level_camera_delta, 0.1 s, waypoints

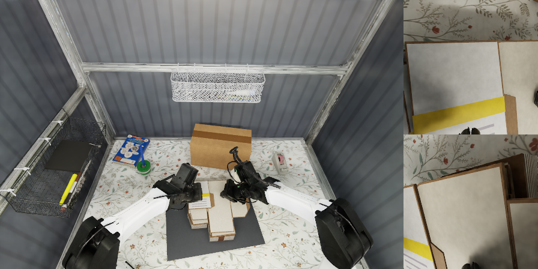R 91 803 414, -57 78 27, 78 61 -15, 0. L -23 775 401, 35 84 41, 93 -37 -2, 0. Camera 902, 0 72 69, 100 0 0

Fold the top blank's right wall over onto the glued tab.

R501507496497500498500 L504520492500499498500
